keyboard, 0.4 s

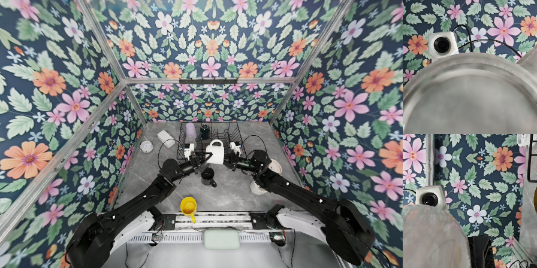R 91 557 297, -95 5 29, 6 100 5, 8. L 36 521 276, 91 -7 41, -1 -99 -14, 94. Camera 801, 0 77 63, 100 0 0

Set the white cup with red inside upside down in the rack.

R> x8 L> d6 w7
